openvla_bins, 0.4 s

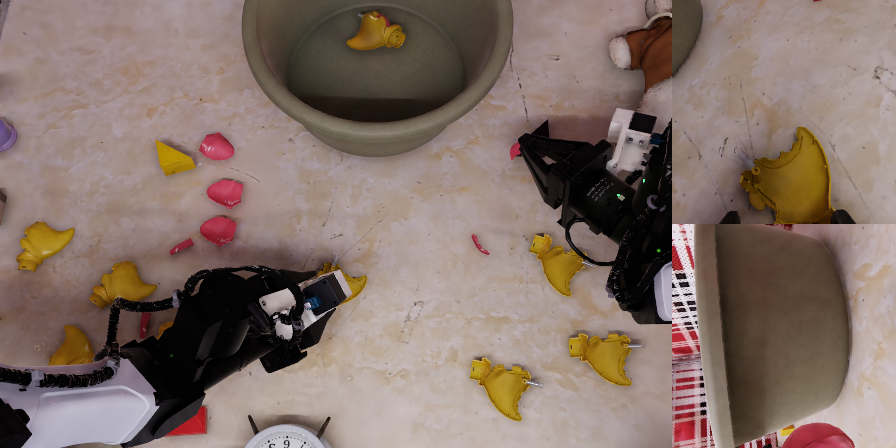R 226 -91 838, -59 -60 54, 20 53 82, 7. L -25 83 838, 63 -30 71, 47 88 -5, 44. Camera 850, -4 -39 -92

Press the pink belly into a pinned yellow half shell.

128 128 128 128 128 128 9 129 135 146 122 124 131 119
